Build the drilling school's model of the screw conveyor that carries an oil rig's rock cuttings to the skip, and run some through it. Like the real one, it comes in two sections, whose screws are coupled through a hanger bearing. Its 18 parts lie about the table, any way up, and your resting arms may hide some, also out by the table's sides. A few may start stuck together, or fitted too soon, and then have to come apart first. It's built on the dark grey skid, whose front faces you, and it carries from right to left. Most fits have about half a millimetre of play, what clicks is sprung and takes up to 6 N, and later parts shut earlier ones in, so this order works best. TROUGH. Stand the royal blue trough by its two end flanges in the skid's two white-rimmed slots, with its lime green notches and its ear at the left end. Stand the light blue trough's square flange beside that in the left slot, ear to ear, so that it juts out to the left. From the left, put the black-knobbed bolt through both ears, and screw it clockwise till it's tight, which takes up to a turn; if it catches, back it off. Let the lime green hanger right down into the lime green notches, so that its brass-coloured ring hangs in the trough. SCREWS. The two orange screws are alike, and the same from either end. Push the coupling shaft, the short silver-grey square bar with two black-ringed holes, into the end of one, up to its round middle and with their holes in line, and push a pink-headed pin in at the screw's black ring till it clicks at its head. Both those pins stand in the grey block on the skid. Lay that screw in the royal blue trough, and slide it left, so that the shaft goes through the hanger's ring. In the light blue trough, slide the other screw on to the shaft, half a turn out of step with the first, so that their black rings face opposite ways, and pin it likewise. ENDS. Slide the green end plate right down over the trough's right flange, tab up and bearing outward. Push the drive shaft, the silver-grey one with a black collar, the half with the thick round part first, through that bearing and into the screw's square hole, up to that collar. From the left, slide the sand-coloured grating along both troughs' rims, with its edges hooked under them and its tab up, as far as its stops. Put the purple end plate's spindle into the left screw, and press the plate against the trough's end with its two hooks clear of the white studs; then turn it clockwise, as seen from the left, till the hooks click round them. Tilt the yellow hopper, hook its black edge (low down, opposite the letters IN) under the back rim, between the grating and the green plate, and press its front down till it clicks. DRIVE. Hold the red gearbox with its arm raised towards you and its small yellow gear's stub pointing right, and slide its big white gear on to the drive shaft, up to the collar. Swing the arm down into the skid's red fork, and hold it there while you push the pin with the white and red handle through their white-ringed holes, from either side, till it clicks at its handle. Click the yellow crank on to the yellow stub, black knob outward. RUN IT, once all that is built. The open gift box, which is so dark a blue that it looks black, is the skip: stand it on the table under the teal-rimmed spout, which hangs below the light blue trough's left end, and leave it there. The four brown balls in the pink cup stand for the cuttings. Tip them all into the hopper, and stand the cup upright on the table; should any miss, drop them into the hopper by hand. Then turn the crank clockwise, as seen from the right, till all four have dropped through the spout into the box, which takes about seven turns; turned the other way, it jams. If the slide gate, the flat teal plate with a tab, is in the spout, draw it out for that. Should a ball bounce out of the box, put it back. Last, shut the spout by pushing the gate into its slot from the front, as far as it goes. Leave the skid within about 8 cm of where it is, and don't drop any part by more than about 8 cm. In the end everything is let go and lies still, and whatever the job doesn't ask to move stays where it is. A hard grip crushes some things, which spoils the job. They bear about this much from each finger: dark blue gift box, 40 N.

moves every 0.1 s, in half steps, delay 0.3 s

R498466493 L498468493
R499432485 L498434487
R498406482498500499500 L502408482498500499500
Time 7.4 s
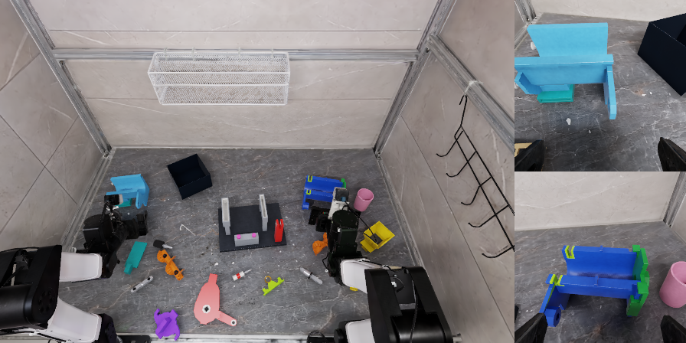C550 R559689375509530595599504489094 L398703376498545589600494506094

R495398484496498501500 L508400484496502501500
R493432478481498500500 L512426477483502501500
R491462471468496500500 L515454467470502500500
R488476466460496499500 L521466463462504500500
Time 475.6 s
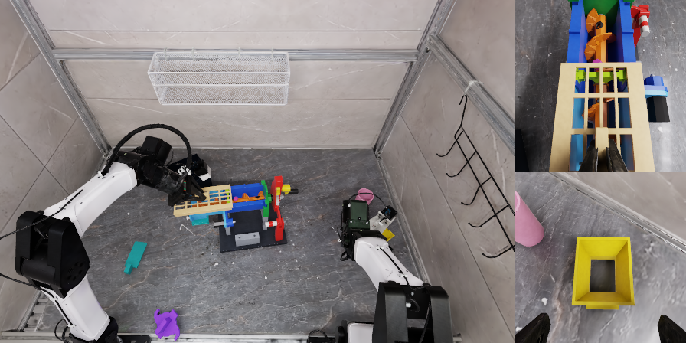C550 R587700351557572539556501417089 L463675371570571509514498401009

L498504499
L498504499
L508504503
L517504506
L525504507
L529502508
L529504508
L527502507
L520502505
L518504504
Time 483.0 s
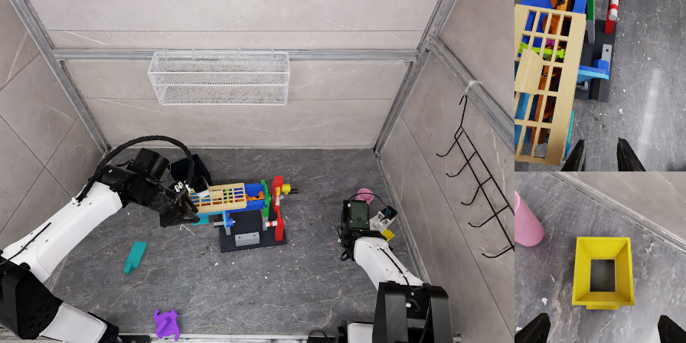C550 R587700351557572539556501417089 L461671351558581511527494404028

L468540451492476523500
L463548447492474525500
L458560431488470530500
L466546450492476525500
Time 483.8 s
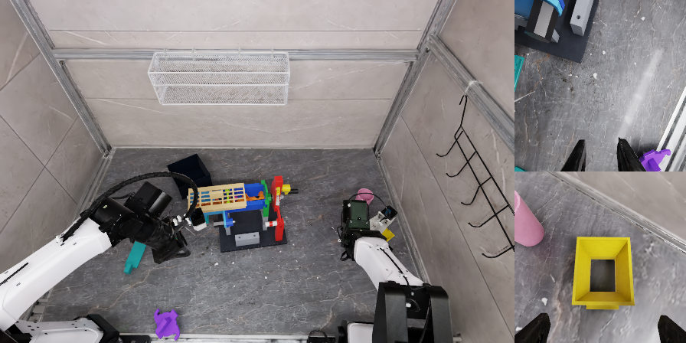C550 R587700351557572539556501417089 L455680331541591511543492410028

L460544450493472527500
L459548446492470529500
L454556429490470530500
L449556426489468532500
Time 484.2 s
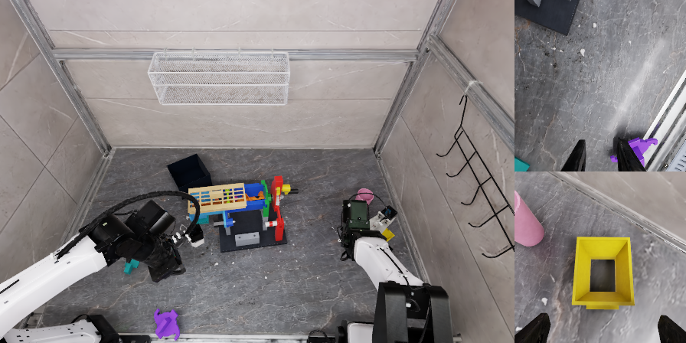C550 R587700351557572539556501417089 L452685321532594509550492414028

L447554427491466533500
L449552434493466533500
L454542455497470528500
L455538466497470527500
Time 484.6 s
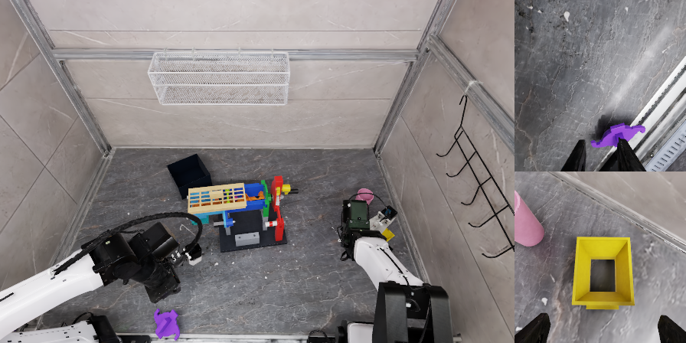C550 R587700351557572539556501417089 L449691310522597506557492418028

L460534469500474523500
L460532469500478523500
L462530474501480522500
L464526481502480520500
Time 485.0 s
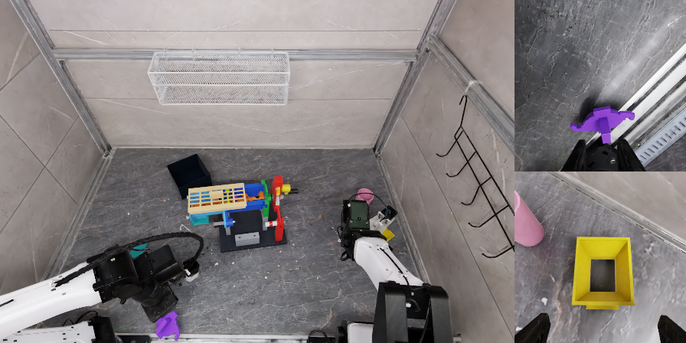C550 R587700351557572539556501417089 L446696301513599502565494424028

L467526486502484518500
L466524488502486518500
L468522489504488518500
L468522489504488518500
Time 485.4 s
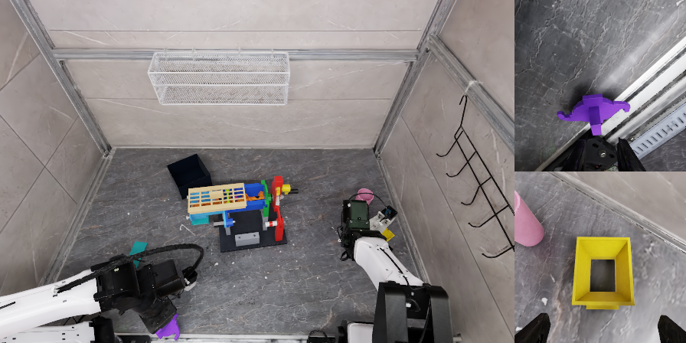C550 R587700351557572539556501417089 L444699295508600500569495428028

L468522489504488518500
L467520497505490516500
L470518502506492515500
L471516505506492515500
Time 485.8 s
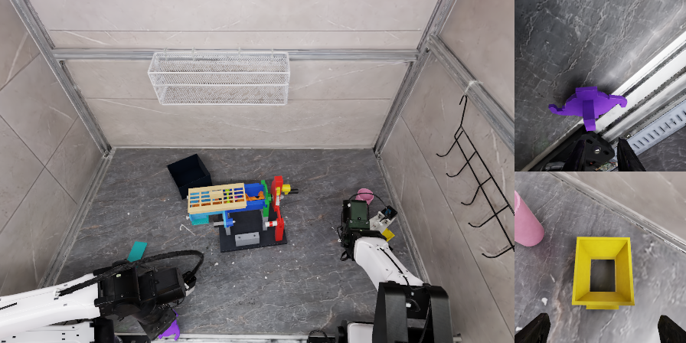C550 R587700351557572539556501417089 L443700293506600499571495430028

L473514505506494513500
L473514505506494513500
L472514507506496513500
L475512506506498513500
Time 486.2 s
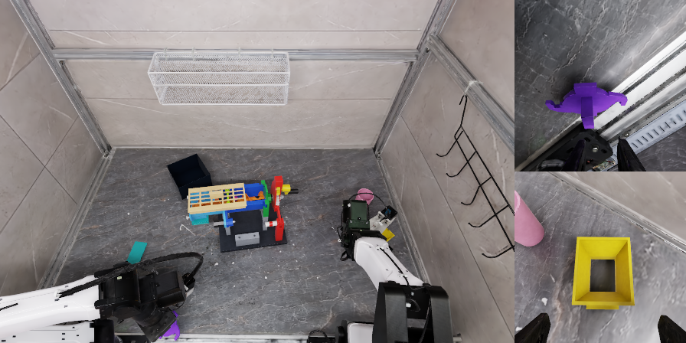C550 R587700351557572539556501417089 L443701292504600499573496432028

L484506505504498508500
L492502504
hold
hold
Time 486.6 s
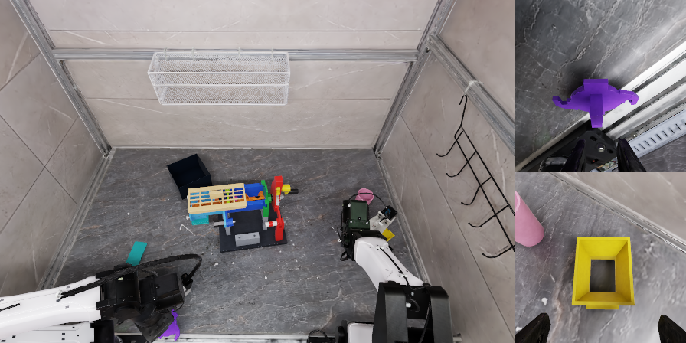C550 R587700351557572539556501417089 L440702292500600500574500433028

hold
hold
L500520500
L501534498499502502500
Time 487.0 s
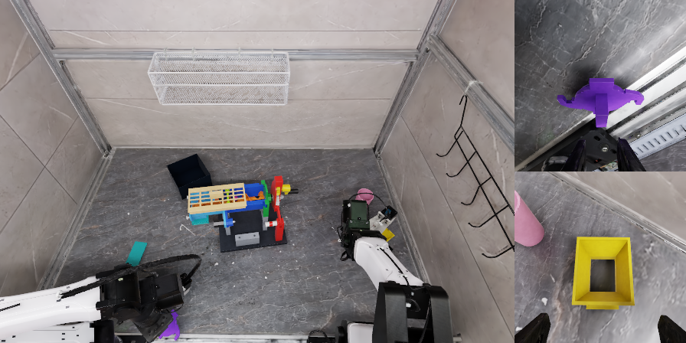C550 R587700351557572539556501417089 L439702293499600502575502433028

L503540499
L511536504
L516530508501500496500
L518524508
L516516508
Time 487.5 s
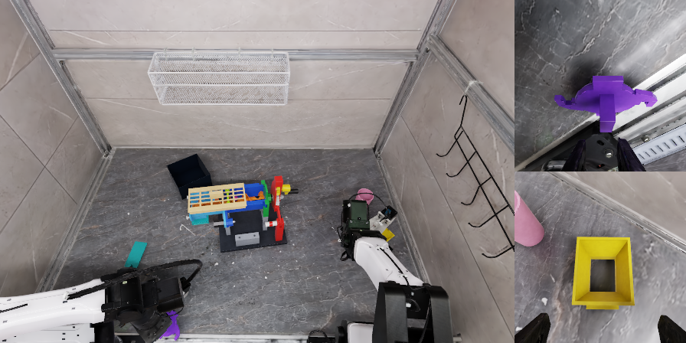C550 R587700351557572539556501417089 L437707292495600500575504433028

L516516508502500494500
L513518506
L511520506
L511520506
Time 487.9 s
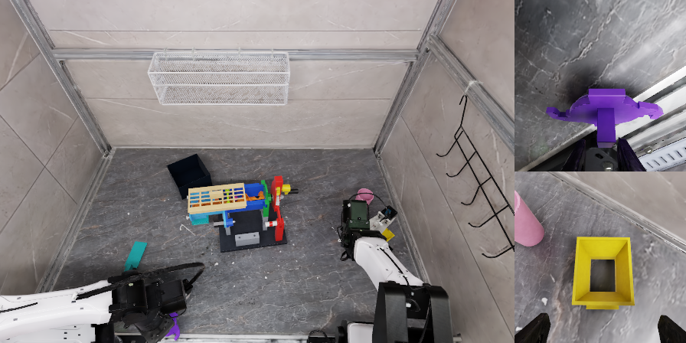C550 R587700351557572539556501417089 L437710292495600500575504433028

L513512506
L513508506
L513504506
L511502506
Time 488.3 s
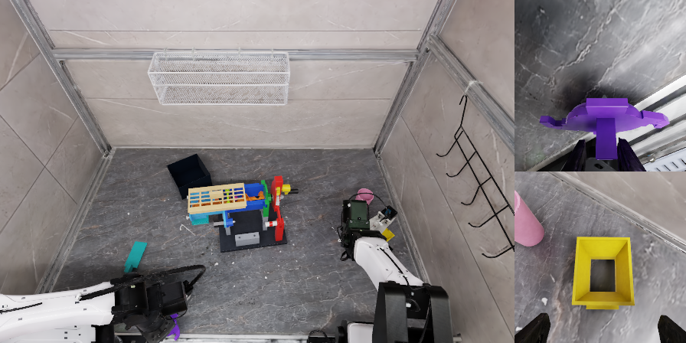C550 R587700351557572539556501417089 L437713292495600500575504433028

L509502505
L507502504
L507502504
L505500504
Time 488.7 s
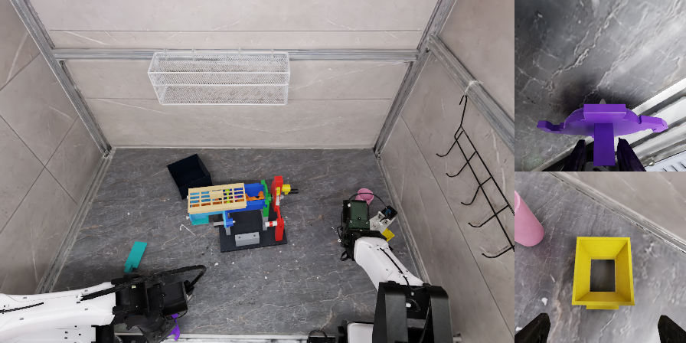C550 R587700351557572539556501417089 L438714292496600501575503433028

hold
hold
hold
L500500500500502500472
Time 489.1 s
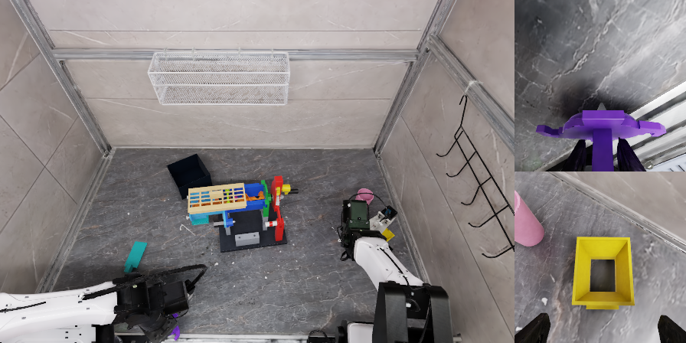C550 R587700351557572539556501417089 L439714292497600501575503434028

L500500500500502500472
L500500500500500500489
L500500500500500500489
L500500500500500500489
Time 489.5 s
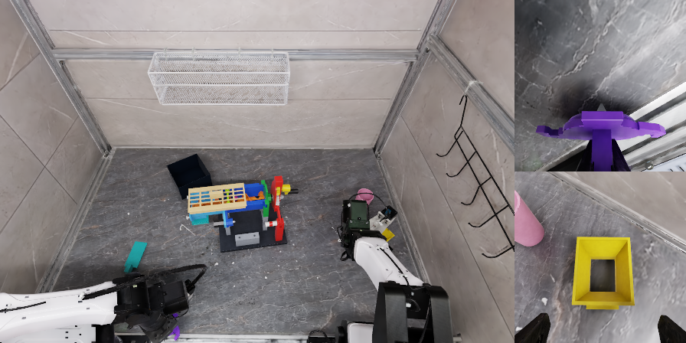C550 R587700351557572539556501417089 L439714293497600501575503434011

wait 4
L501468503
L502436507501500496490
L502424532501504485490
L500426555501508473490
L491446558498512474490
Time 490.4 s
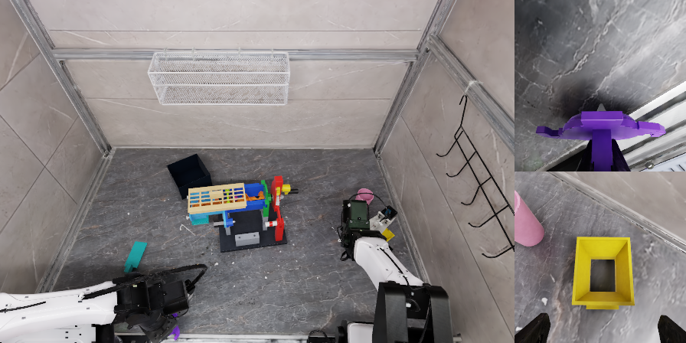C550 R587700351557572539556501417089 L439713293497600501575503434011

L493454557497522472490
L505454559497530465490
L512454559498530461490
L519452561502532458490
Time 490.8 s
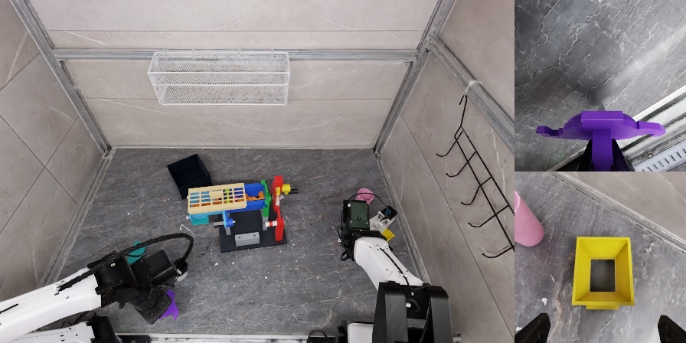C550 R587700351557572539556501417089 L438703303507600504578496437012

L524452565501534454490
L527454564503532454490
L527450569505532453490
L531446570507532449490
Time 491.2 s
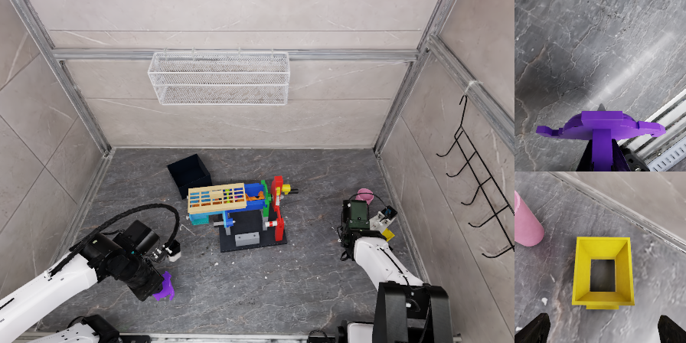C550 R587700351557572539556501417089 L436699313520598502574486434012

L529446569508528452490
L529444569507526449490
L528442567505526449490
L525444562504522451490
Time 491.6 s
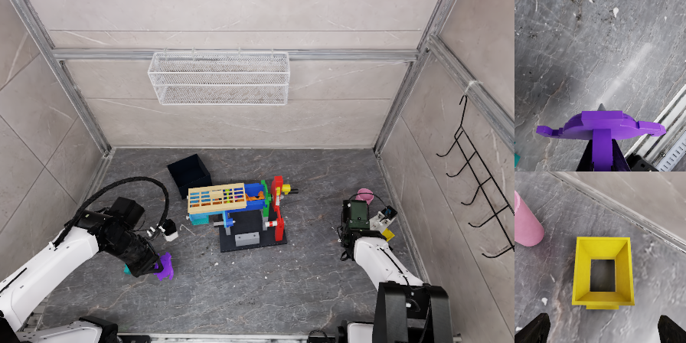C550 R587700351557572539556501417089 L435693326538592498564472428012

L525444563505522449490
L527442564504522446490
L526444560502518450490
L525448563503518448490
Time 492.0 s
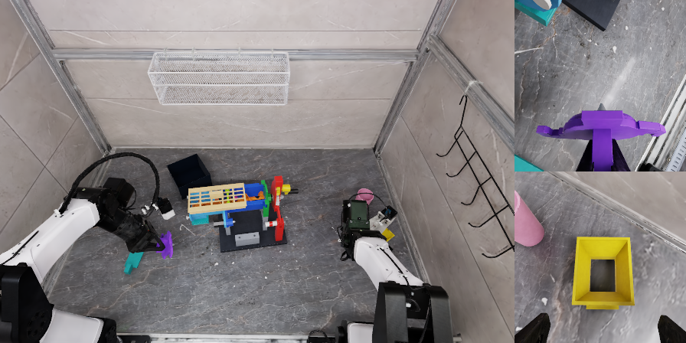C550 R587700351557572539556501417089 L435689338552585496554464424012

L525450563502518446490
L524456555500516449490
L520472551500512451490
L522480539497512453490
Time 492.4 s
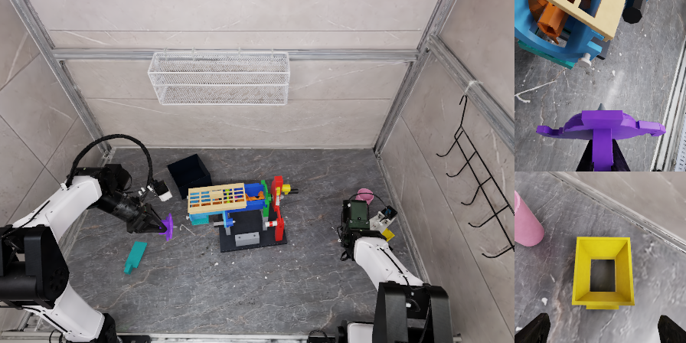C550 R587700351557572539556501417089 L436684349566575492540456420012

L521484539498508457490
L519490532498506461490
L518488523498504468490
L517486518499502472490
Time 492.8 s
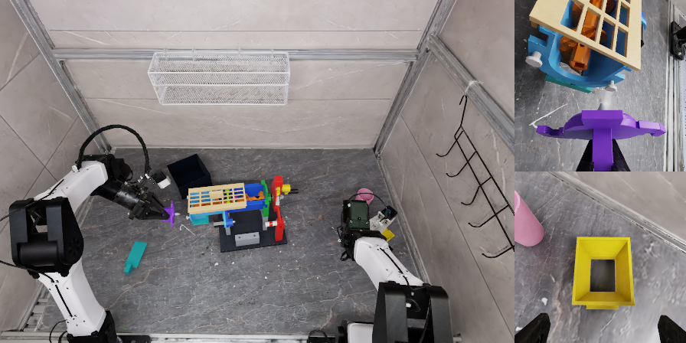C550 R587700351557572539556501417089 L436684361578560486524450417012

L516486516498500474490
L514486513496498475490
L513486513495498477490
L512486515494498479490
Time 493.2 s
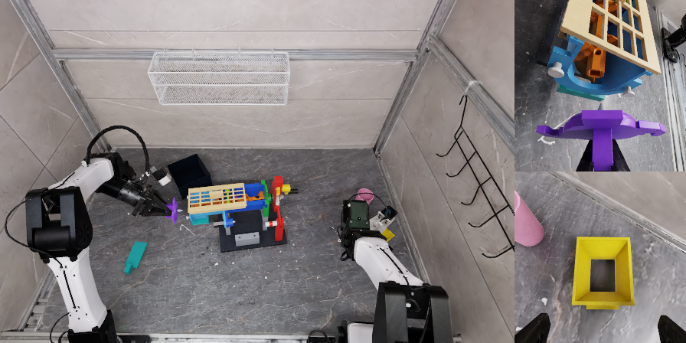C550 R587700351557572539556501417089 L437687365583553483516448416012

L513486513494498479490
L513484511494496481490
L513482506493496483490
L511478504494494485490
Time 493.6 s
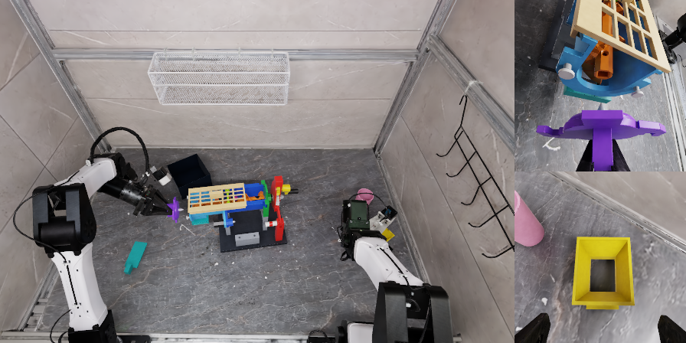C550 R587700351557572539556501417089 L437689367585549482512448415012

L511476504494494485490
L511476504494494485490
L512476502494494485490
L512476502494494487490
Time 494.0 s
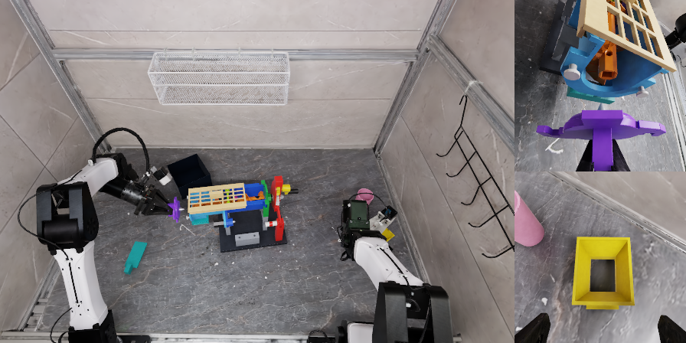C550 R587700351557572539556501417089 L437690368586548481510448415012

L509480503493494489490
L508486503494496492490
L504492501496498494490
hold
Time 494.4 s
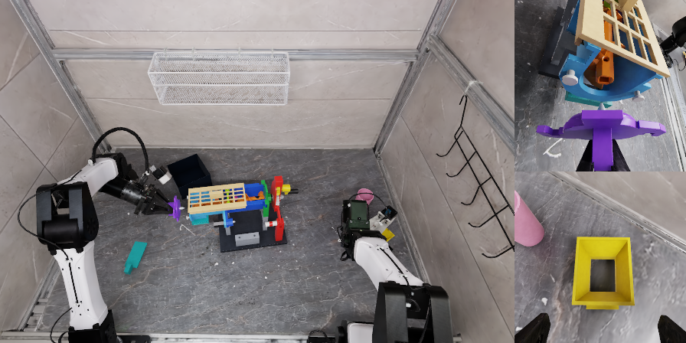C550 R587700351557572539556501417089 L438688368587545482510447416012

L501500496
L499498496
L499498496
L499498496
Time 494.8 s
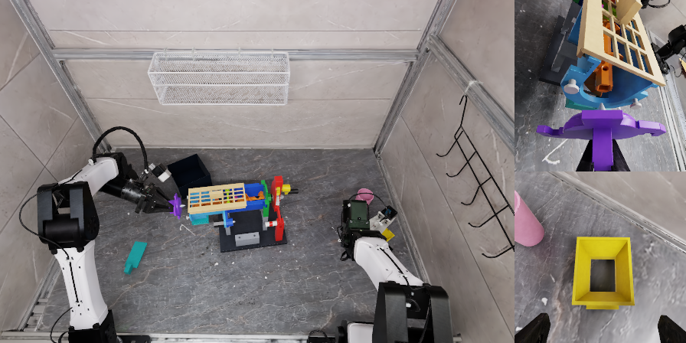C550 R587700351557572539556501417089 L438687369589542483509446416012

L500500494
L500500494
L500500494
L500500494
L506504494
L513506492497498501490
L515508493
L519508494
L522500503506498500490
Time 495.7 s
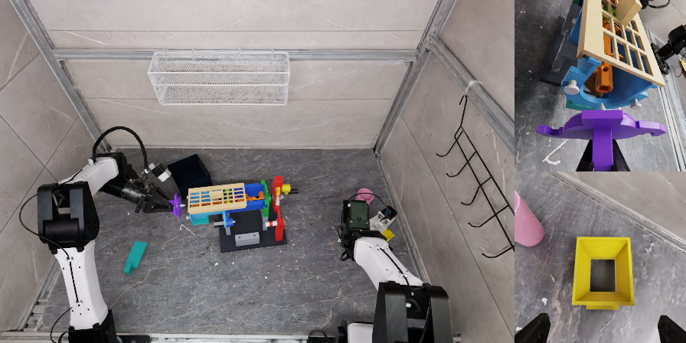C550 R587700351557572539556501417089 L438687369589542483509446416012

L522498510511498499490
L521496512515500499490
L522494516519500500490
L518494517521500501490
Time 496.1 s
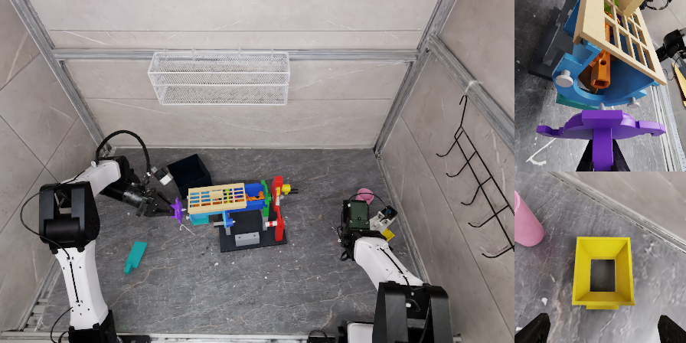C550 R587700351557572539556501417089 L439689366589540480510439421012

L516494516521500501490
L511494517521498501490
L509492518521498501490
L509492518523500500490
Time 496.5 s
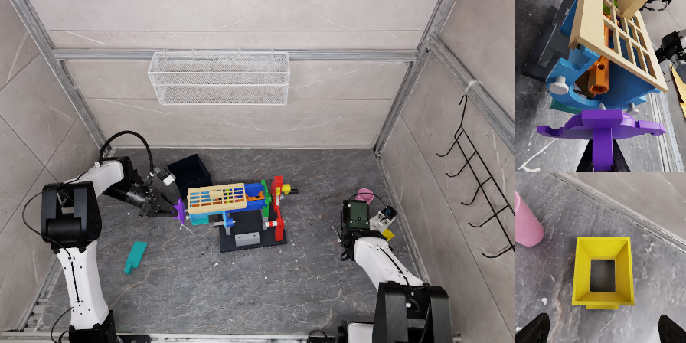C550 R587700351557572539556501417089 L441689366589540479510437423012

L509490518523500500490
L507492517523500500490
L506496515519500500490
L502502513513500500490
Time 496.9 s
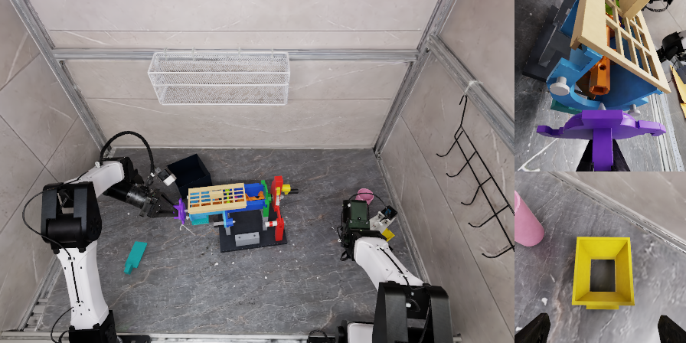C550 R587700351557572539556501417089 L442689366589540480510438423012

L501506511508500501490
L500506506
L499504504
hold
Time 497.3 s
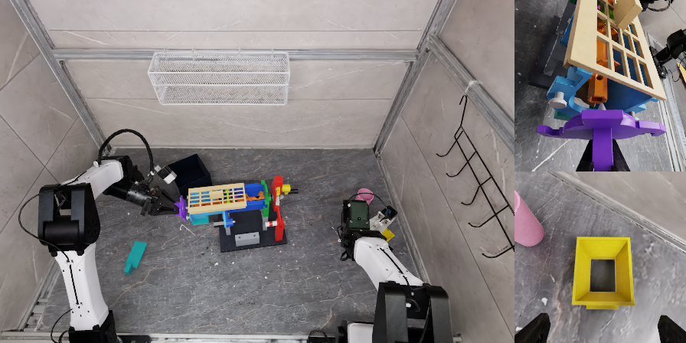C550 R587700351557572539556501417089 L443688367589541483510443418012

hold
hold
L504502501
L508502503
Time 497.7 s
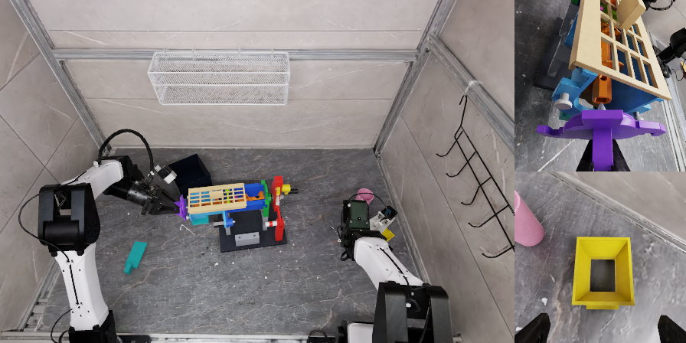C550 R587700351557572539556501417089 L443688368589542484510445417012

L510502501
L512502502498498499490
L512500502
L510498501
L508494503
L504492501
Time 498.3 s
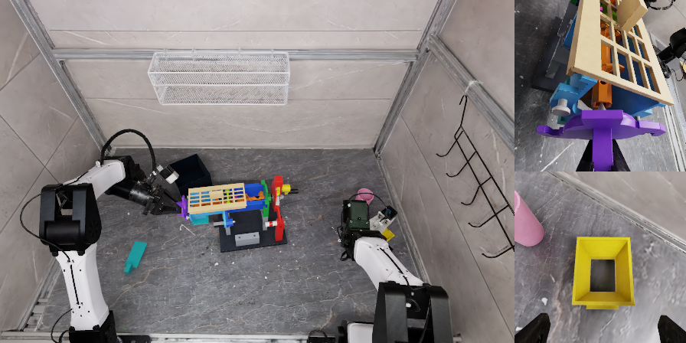C550 R587700351557572539556501417089 L444688368589542483510445417012

L501492503
L502492501
L502492501
L500492500
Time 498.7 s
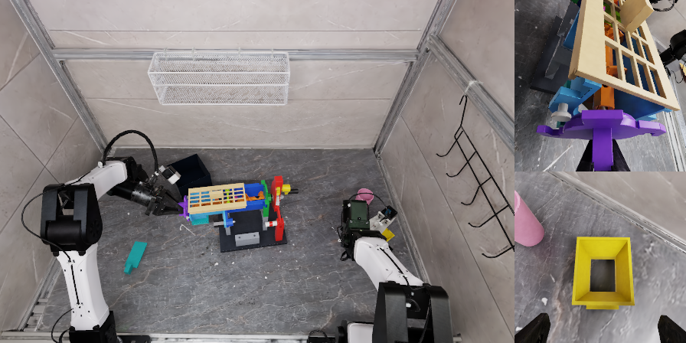C550 R587700351557572539556501417089 L445689368589542483510444418012

L500494500
hold
hold
hold
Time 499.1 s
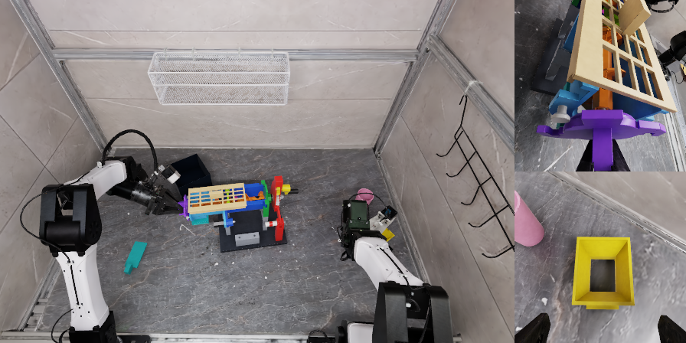C550 R587700351557572539556501417089 L445688368589542484511444418012

L502494501
L504490501
L505488504
L507488504
L507490504
L508490507
L511490506
L511492506
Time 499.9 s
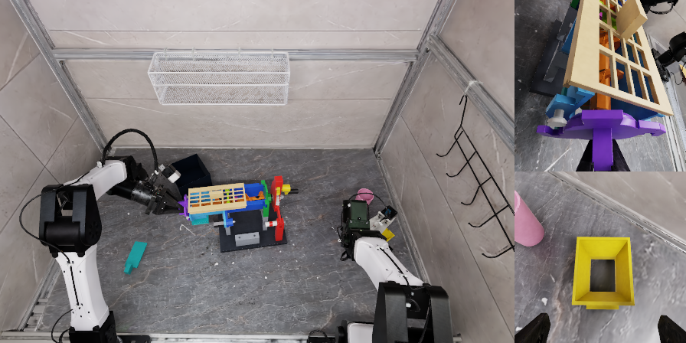C550 R587700351557572539556501417089 L446687368590541484511444418012

L508492507
L504496506
L502498507
L502498507
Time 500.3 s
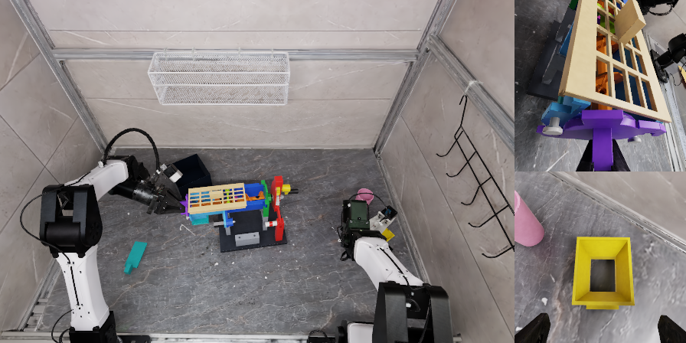C550 R587700351557572539556501417089 L447687368590541483511443418012

L502498507
L502498505
L502498505
L502498507
L502498505
L502498505
L501498504
L501498504
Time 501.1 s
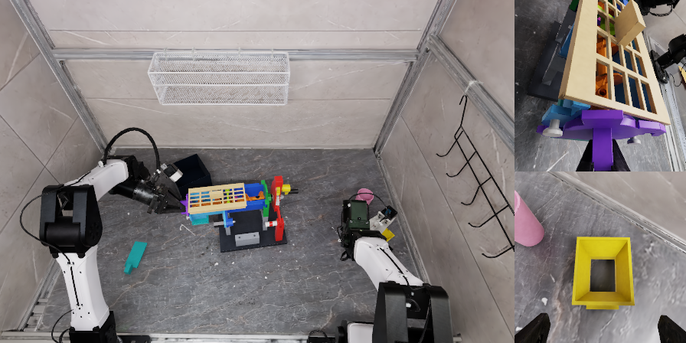C550 R587700351557572539556501417089 L447687368589542483511443418012

L501498504
L501498503
hold
hold
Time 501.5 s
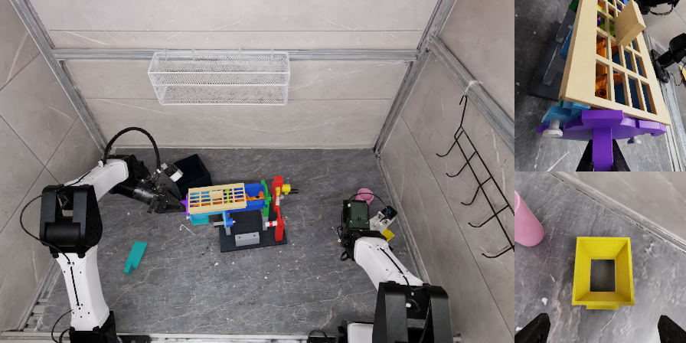C550 R587700351557572539556501417089 L447686368589542483511444418012

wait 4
L501502511518500502490
L502504518531500502490
L501506517533500503490
L501504515537500504490
L502506513537500504490
L502506511540500505490
L502504511542500506490
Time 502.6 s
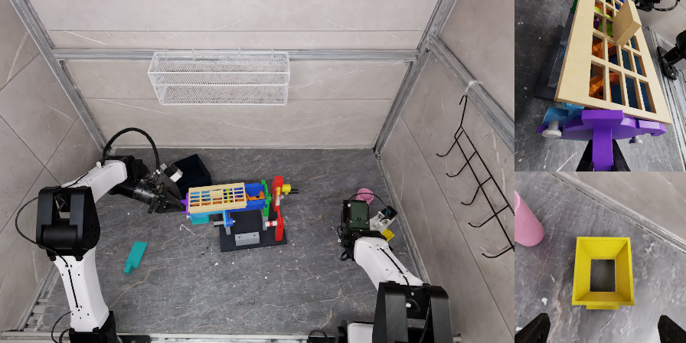C550 R587700351557572539556501417089 L448686369589544487511452413012

L502506511542500508490
L504506512542500508490
L502504511542500508490
L502500513544500507490
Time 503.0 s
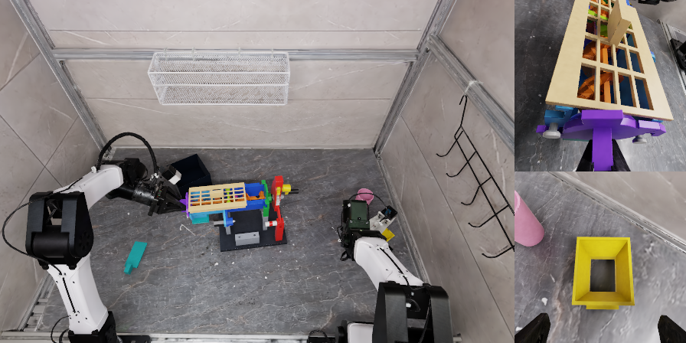C550 R587700351557572539556501417089 L447686369588547495512467406012

L502496513546500507490
L502494513547500505490
L501494509540500505490
L503498503532500505490
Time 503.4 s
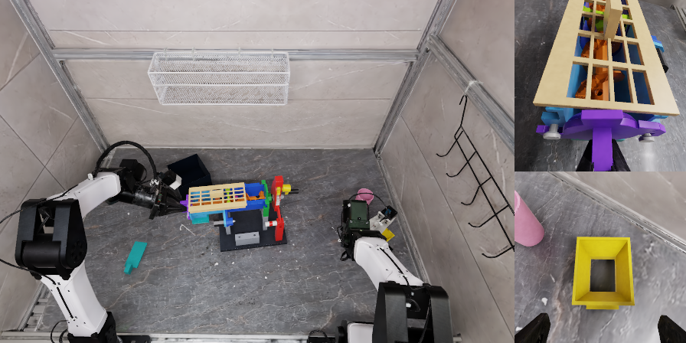C550 R587700351557572539556501417089 L448688369587550503513484402012

L503500499526500505490
L504502501521500505490
L503500503516500503490
L504500501512500502490
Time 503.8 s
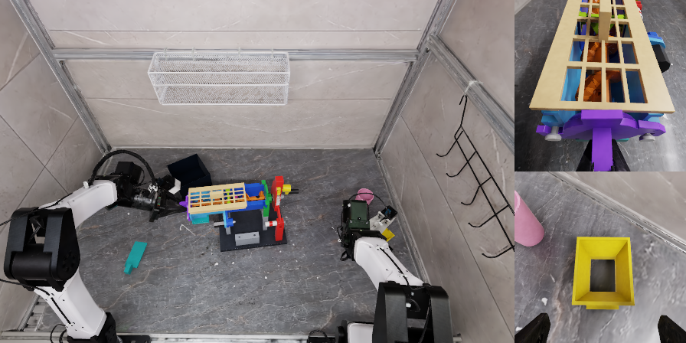C550 R587700351557572539556501417089 L448687369586550510513498401011

L502498501509502503490
L502498501509502503490
L502498501508502503490
L502498501508502503490
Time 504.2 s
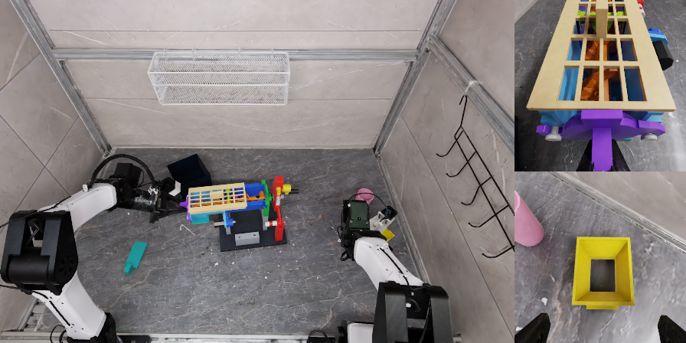C550 R587700351557572539556501417089 L448687369586550513513502401011

L502498501508502501490
L502498501506500500490
hold
hold
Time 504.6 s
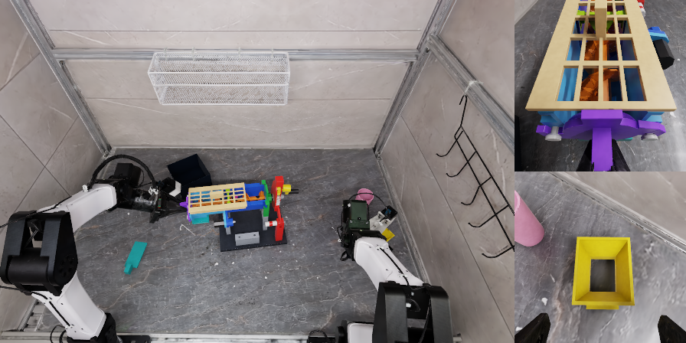C550 R587700351557572539556501417089 L448687369585550513513503401011

hold
hold
R510516508 L499500502496500501490
R519532513501500498500 L495502502488500498490
